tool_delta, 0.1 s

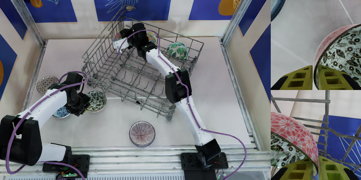R -82 774 830, -61 29 74, -22 -96 19, 5. L -246 864 416, 15 97 18, 64 -23 73, 5. Camera 938, -1 86 52, 100 1 0

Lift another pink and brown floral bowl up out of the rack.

R501497501502500500495 L498513484494499501495
